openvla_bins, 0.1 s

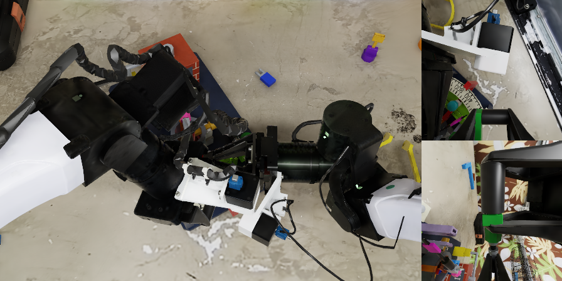R 3 28 595, -99 -2 10, -8 -45 -89, 6. L -6 89 558, 50 51 69, -32 86 -40, 34. Camera 709, 2 -46 -89

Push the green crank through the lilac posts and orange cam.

128 128 128 128 128 128 0 128 128 128 128 128 128 128
